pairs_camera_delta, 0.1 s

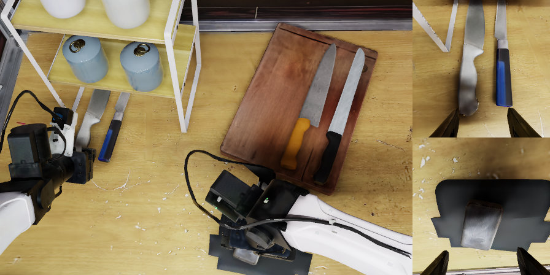R 93 197 776, -1 40 92, 98 17 -7, 76. L -272 31 877, 13 -28 95, 99 11 -10, 53. Camera 855, -4 -44 -90

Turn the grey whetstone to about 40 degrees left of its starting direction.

R: position x=-3 y=-10 z=+1 rotation rx=+0.2 ry=+2.1 rz=+4.0 grip=+1 | L: position x=-4 y=-6 z=+4 rotation rx=+1.5 ry=+0.9 rz=+1.7 grip=+1
